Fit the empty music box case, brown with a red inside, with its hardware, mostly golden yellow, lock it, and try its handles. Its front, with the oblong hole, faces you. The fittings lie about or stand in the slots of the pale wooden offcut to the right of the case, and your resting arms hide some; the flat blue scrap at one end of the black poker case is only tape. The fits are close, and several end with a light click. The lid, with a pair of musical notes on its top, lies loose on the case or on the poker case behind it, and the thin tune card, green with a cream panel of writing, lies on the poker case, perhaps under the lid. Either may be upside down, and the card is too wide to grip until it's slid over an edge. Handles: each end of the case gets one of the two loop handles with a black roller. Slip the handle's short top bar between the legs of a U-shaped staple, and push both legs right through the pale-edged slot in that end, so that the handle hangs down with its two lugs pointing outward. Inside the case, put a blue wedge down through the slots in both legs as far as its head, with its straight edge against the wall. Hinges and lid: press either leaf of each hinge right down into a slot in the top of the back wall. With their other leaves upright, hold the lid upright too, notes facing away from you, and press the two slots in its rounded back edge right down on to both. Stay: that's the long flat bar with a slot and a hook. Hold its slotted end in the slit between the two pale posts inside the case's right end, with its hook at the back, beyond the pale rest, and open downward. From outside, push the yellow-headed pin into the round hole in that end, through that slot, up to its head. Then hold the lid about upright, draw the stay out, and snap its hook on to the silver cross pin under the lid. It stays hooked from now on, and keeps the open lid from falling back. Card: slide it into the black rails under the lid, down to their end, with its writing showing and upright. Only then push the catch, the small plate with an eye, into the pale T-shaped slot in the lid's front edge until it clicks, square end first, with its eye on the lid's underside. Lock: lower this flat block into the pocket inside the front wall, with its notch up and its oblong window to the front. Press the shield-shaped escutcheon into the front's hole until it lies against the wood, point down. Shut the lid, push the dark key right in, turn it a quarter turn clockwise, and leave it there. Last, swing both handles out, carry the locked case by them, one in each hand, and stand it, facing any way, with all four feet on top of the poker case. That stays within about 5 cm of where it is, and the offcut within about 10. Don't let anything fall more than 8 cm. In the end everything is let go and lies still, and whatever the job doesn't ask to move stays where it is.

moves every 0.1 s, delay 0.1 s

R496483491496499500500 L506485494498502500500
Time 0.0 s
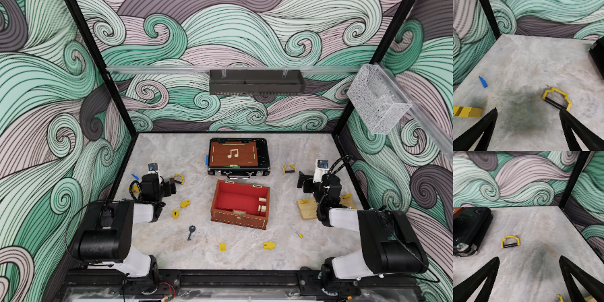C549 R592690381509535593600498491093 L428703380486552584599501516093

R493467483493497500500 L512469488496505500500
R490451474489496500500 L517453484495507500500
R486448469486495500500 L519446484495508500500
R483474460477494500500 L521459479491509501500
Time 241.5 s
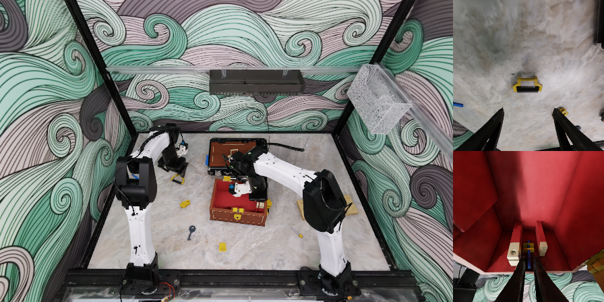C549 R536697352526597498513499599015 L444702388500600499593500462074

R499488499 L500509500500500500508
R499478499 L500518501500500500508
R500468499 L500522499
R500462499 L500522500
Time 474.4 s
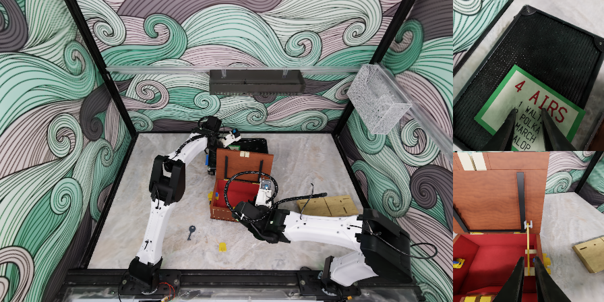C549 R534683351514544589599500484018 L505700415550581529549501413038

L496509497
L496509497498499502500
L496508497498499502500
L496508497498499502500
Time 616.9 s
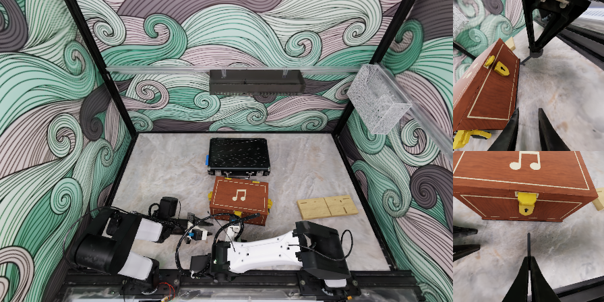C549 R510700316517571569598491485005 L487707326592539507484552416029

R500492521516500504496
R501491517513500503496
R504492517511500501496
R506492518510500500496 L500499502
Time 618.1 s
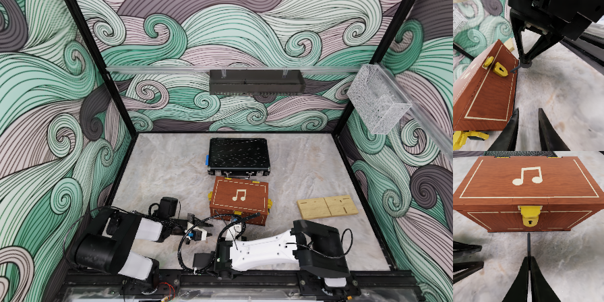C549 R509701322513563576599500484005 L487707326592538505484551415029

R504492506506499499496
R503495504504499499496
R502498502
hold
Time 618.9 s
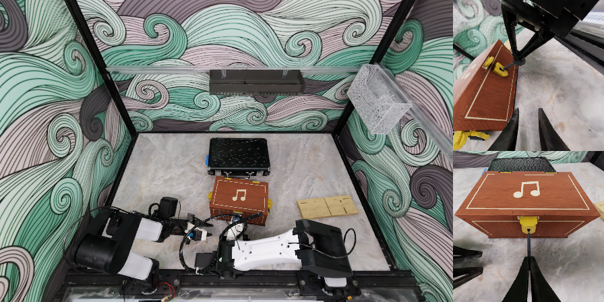C549 R510698324513558580599499485005 L487707326592538505484551415029

R498496496
R499496499
R500496502
R499496503
R499497502
R499498501
R498499499
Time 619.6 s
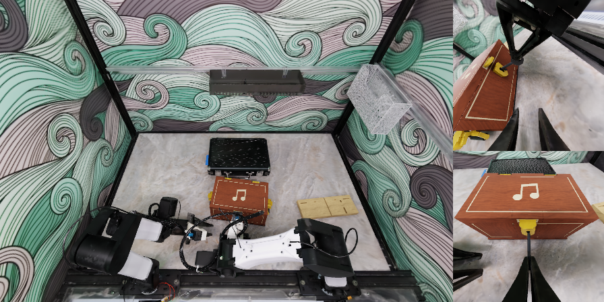C549 R510697325513558580599499485005 L487707326592538505484551415029

R498499499
R498499499
R498499499
R498499499
R498499499
R498499499
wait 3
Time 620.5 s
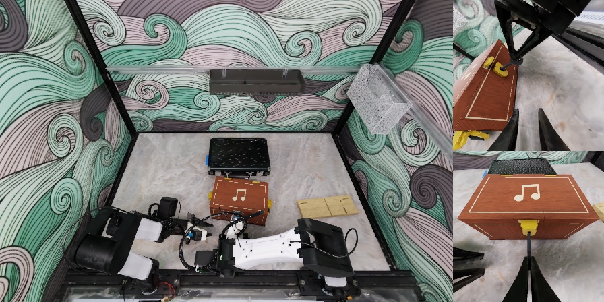C549 R510697325512558580599500485005 L487707326592538505484551415029

hold
R501501501
R501501503
R501501504
R502501505
R502501507
R502501509
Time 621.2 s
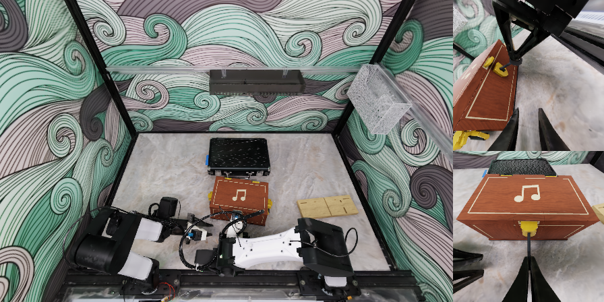C549 R510697326513558580599499485005 L487707326592538505484551415029

R501502507
R501502506
R500502504
R500501502
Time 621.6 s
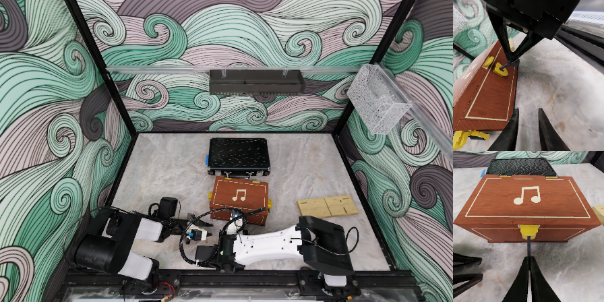C549 R510697327513559580599498485005 L487707326592538505484551415029

R500501502
R501501502
R501501502
R500501502
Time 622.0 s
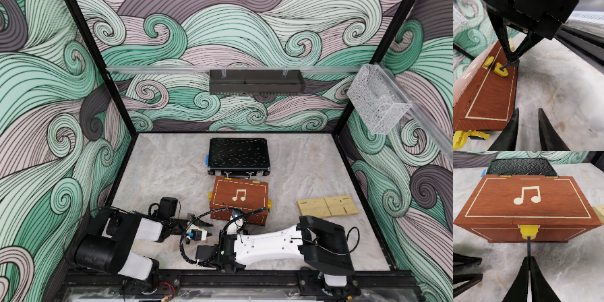C549 R510697327513559580599499485005 L487707326592538505484551415029

hold
hold
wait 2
R501500504
R501500507
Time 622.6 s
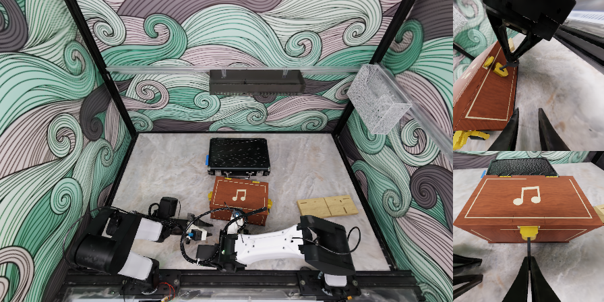C549 R510697328512559580599500485005 L487707326592538505484551415029

R501500509
R501500509
R500500506
R500499505
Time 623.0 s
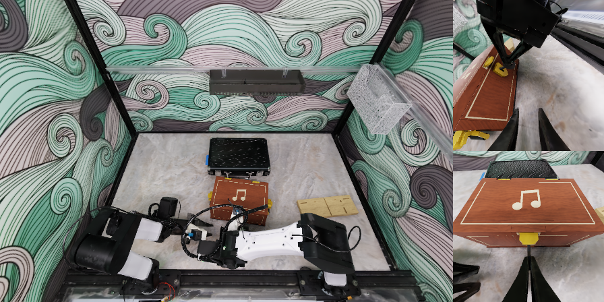C549 R511697331513558580599499484005 L487707326592538505484551415029

R501499506
R500500505
R500500503
R500500502
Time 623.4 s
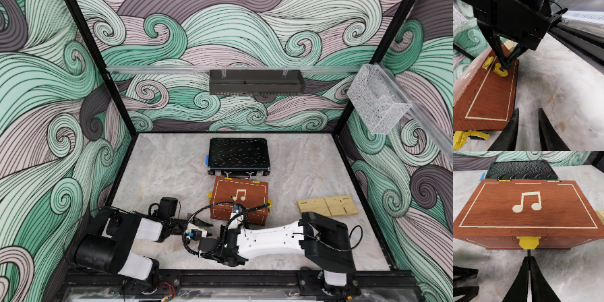C549 R511697332513558580599499485005 L487707326592538505484551415029

R500500502
R501500502
R501500502
R501500502
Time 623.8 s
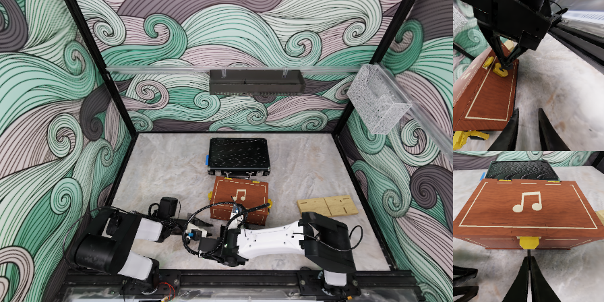C549 R511697332512558580599498486005 L487707326592538505484551415029

hold
hold
hold
hold
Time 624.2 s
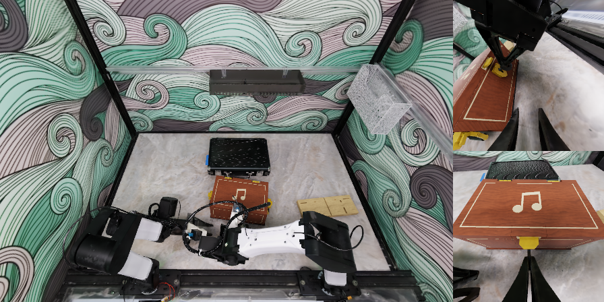C549 R511697332512559580599500485005 L487707326592538505484551415029

hold
R500500499499501500519
R499500499499501500519
R499500498500501500515
R497500496
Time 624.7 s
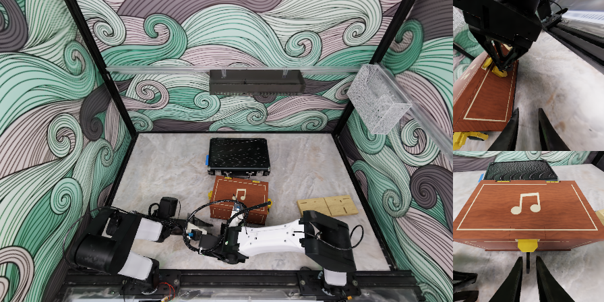C549 R511697333513559580599500484022 L487707326592538505484551415029

R495496487
R494493480
R494489474
R495489469
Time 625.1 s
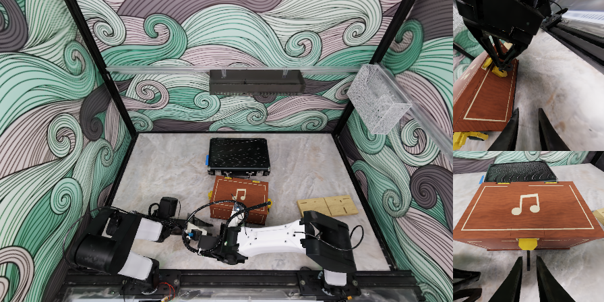C549 R510695332513559580599501483023 L487707326592538505484551415029

R503485481492498494500 L503500494494497504500
R510480493486498490500 L506499489488494509500
R516478502480495488493 L507499485483491513500
R518475505477492487493 L506504482478488515500
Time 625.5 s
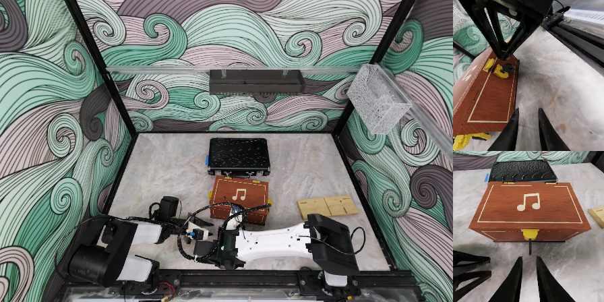C549 R510690328513563577599498485022 L488705325591542507484550415029

R519480505476487487492 L503509483475484517500
R517486503475483488495 L503510485475482519500
R517493504475479490494 L503508488477480519500
R515495505476476493500 L502507491479478519500
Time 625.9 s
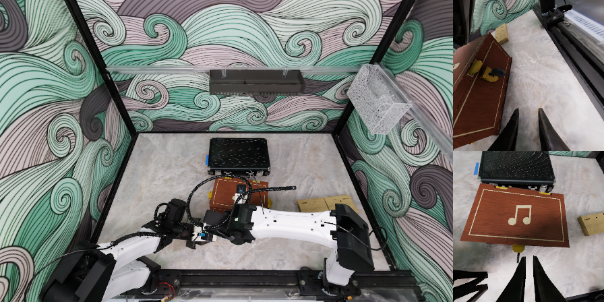C549 R516682334514576564599489492012 L491704319583555507486533407029

R512498506479474496500 L501508492481476519496
R510503506480471498500 L500508494482474519500
R506508506483469500500 L500506496485472518500
R502508507485468503500 L500504498488471517500
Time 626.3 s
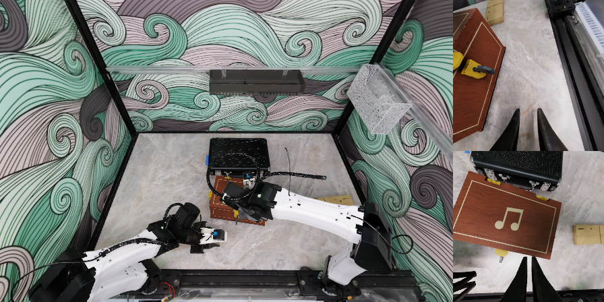C549 R525680340507586550598485512008 L494705314570570509497516401026

R497507506489467506492 L501502500491470516500
R493506505492466508492 L502500502494468515500
R489505503496466509500 L502501504496467514500
R486504503498465510500 L501501505498466512500
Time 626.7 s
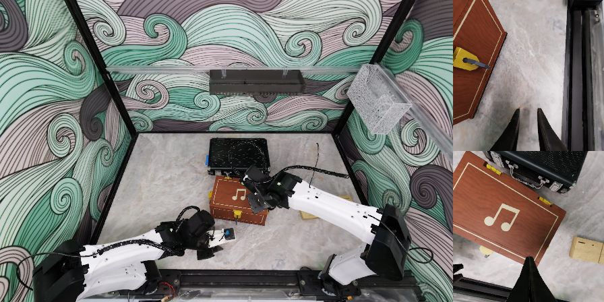C549 R531682344493591540593491536000 L496705311556582516516508402026

R483502501502466511500 L500500507501466510495
R481500500504466512500 L501499508504466509495
R480501497504473511500 L503497509507466506500
R479501498504479509500 L503496511509466505500
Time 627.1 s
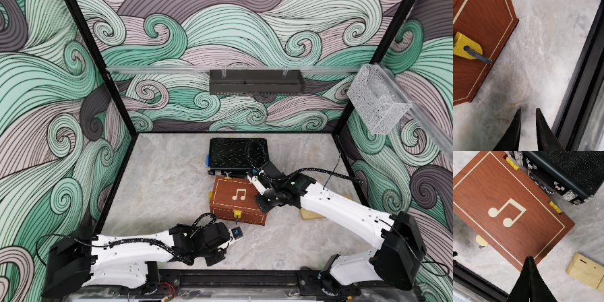C549 R532684345478590536581496559000 L498705310540587528539511409022

R479502498503485508500 L503495513512466502500
R481502498502489507500 L503494514514467500500
R484500498501492506500 L503494514516468497500
R485498498501493506500 L503493515517470495500
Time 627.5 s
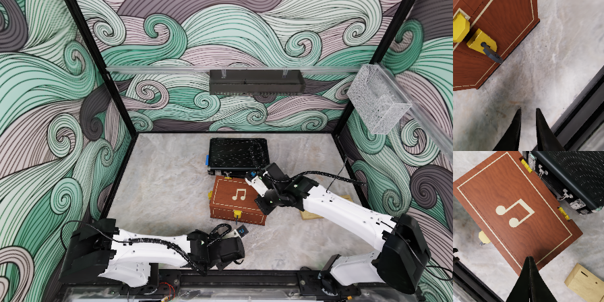C549 R531686345471589536573497568000 L501705310526586544561520424022

R486497498500494505500 L503492517519471492500
R487498497500495505500 L504491517520473491500
R487498497500496505500 L504490518521475488500
R487498497500496505500 L505489518522477487500
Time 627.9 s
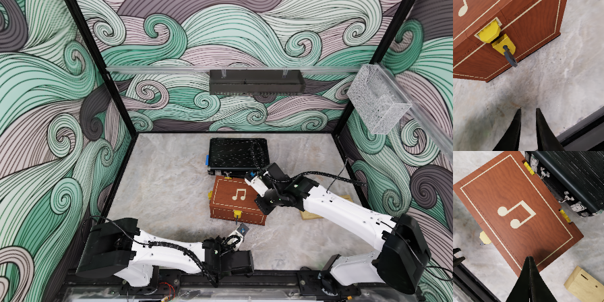C549 R530685346469588536572497569000 L503704313518578561578526444022

R489499497499497504500 L506488519523479485500
R493499497499498502500 L509487518524481483500
R495500498 L510486518524483480500
R497500498 L510486518524485479500
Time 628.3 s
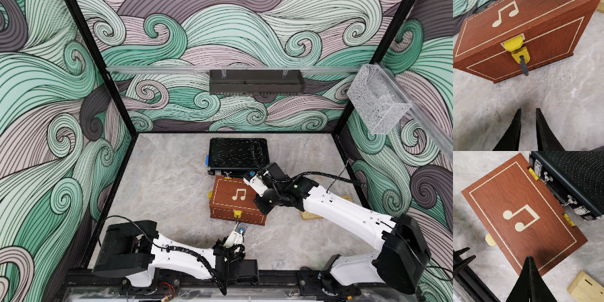C549 R528685345465587535571500571000 L505704317513564575590525463022

R498500499 L509486518523487478500
L507488517522489480500
L503490514519491484500
L501493513516493487500
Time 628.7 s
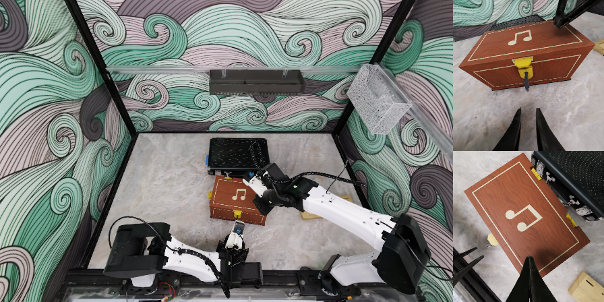C549 R528685345465587534570500571000 L509701321515548586597512477022

L500493512514495490500
L499495512513496491500
L498496512512496493500
L497497511510496496500
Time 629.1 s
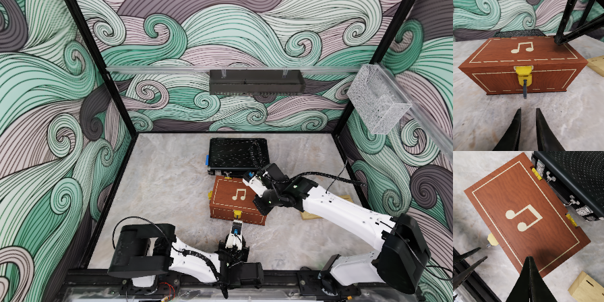C549 R528685345465587534570500571000 L510700323517539590598501481022

L496497508508497498500
L495497505507497500500
L493499504506497502500
L492500504506497503500
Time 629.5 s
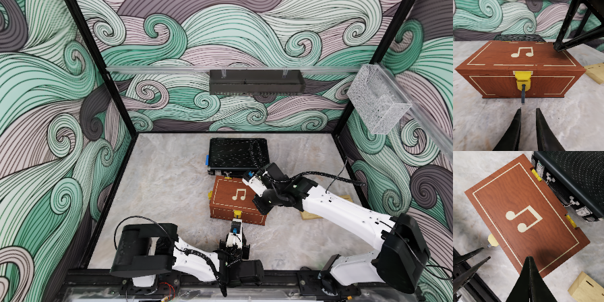C549 R527685345465587534570500571000 L512699325518535592598497482022

L492500504506497503500
L493501503505498503500
L495500502503499502500
L497500501
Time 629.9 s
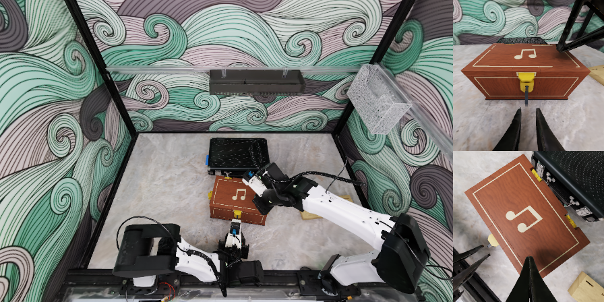C549 R527685345465587534570500571000 L510699326516532593599499483022

hold
hold
hold
hold
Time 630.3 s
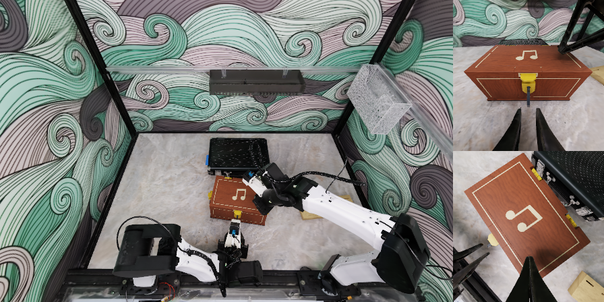C549 R527685345465587534570500571000 L510699326516531594599500484022

L501501504
L501502509
L502502512
L505501513
L508501511
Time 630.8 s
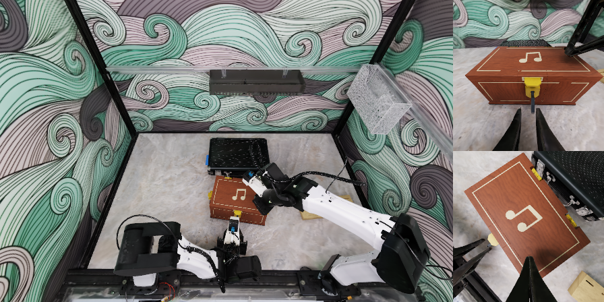C549 R527685345465587534570500571000 L508699329513529595599501486022

L510502510498503499500
L509503506498504499500
L508504501498504499500
L508503498498504499487
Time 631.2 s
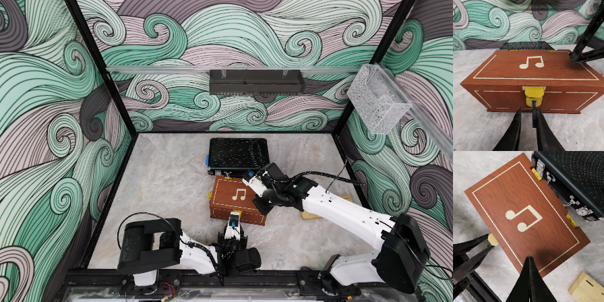C549 R527685345465587534570500571000 L509699333513528595599501487022

L508503498497503498487
L507504497497503499493
L505504498498503500500
L504503498498502500500
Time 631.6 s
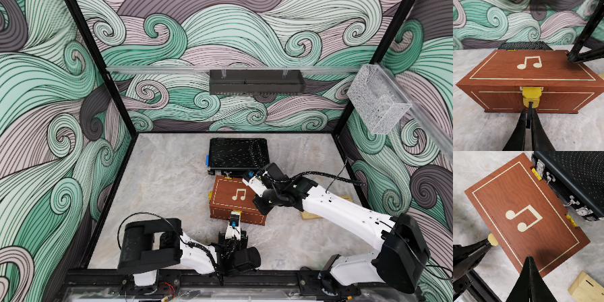C549 R527685345465587534570500571000 L510699333514529595599500485009

L504502498
L503501499501504506500
L502500499503507513500
L501500499505509518500
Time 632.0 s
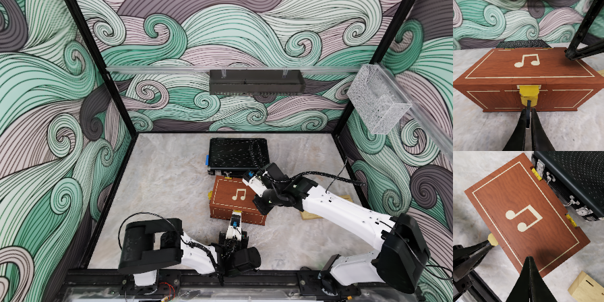C549 R527685345465587534570500571000 L510700333516530594598503483009

L501499499506510521500
L502498500507511522500
L503497500507511522500
L503497500508511523500
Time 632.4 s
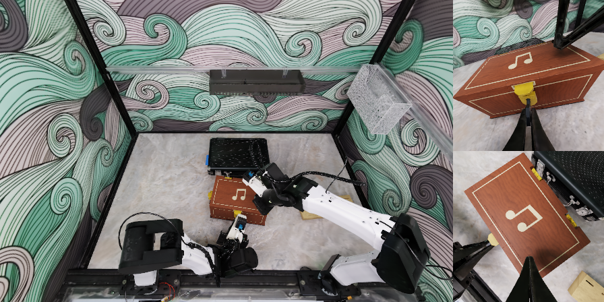C549 R527685345465587534570500571000 L510700332519529594593525474009

L503496500508511523500
L503497501509511523500
L502496501509511522500
R499503499 L503496501509510522500
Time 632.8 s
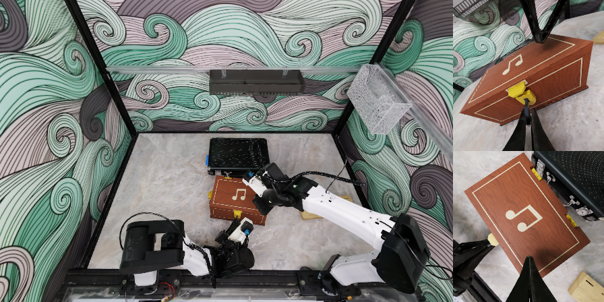C549 R527685345465587534570500571000 L510700332522527594581548467009

R498506498 L503496501509510522500
R499508498 L503496501509510522500
R500511499 L503496501509510521500
R501513499 L503496501509510521500
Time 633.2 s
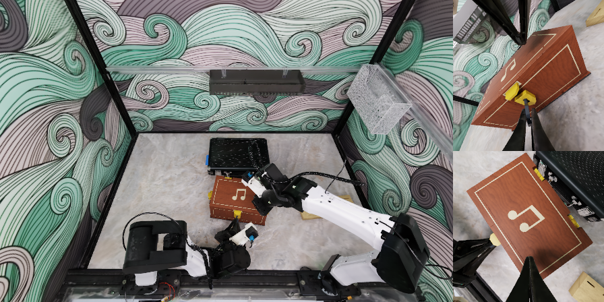C549 R527685344465587534569500572000 L510700332525524594564569465009

R501515498 L504496501510510521500
R501515498 L504496501510510522500
R501514499 L504496500510510522500
R501512500 L504496500510510521500
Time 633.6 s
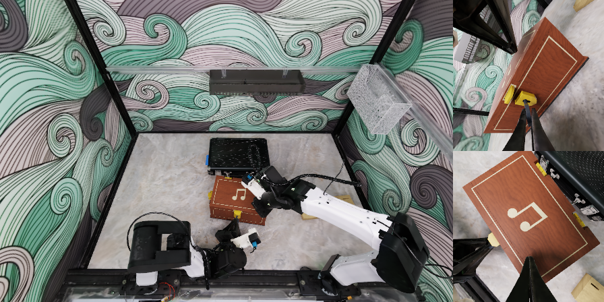C549 R527688344465587533569501572000 L509700332528521594542585468009

R501509501 L504496500510510521500
R501507501 L504496500510510521500
R502507500 L504496500510510521500
R503507499 L504496500511510521500
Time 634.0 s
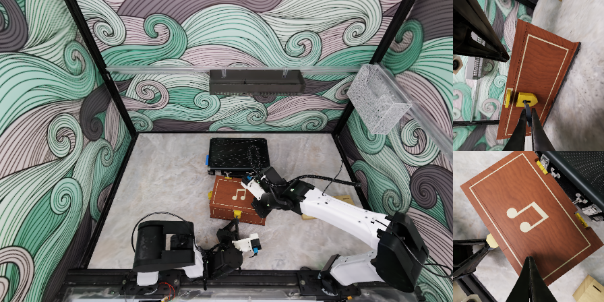C549 R526689344464587534569501572000 L509700333531519593519595474009

R503507499 L504496500511510521500
R502505499 L504496500511510521500
R502504499 L504496500511510521500
R503504498 L504496500511509521500
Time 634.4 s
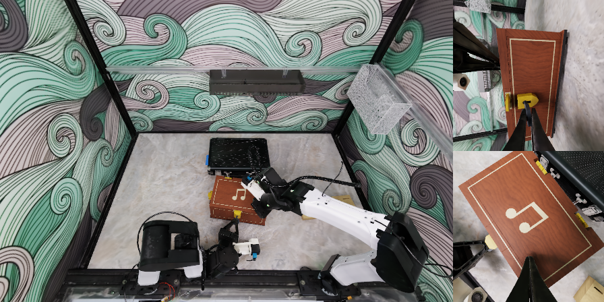C549 R526689344464587535570500572000 L509700333534517592494599484009

R503504498 L504496500511509521500
R503504498 L503496500508507515500
R503504498 L503496499505505508500
R503504498 L503496499503503502500
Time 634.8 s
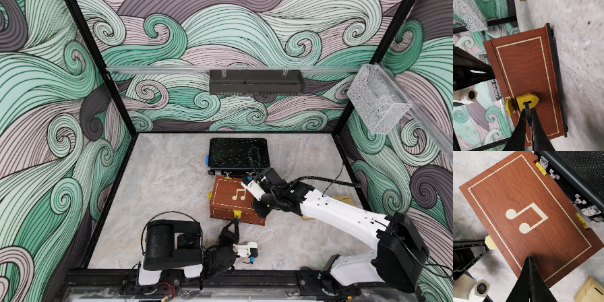C549 R526689344464586535570500572000 L510700333537516591473596494009

R503504498 L503496499
R503504498 L502496500
R503504498 L502497499500502497500
R503504498 L502497500500501497500
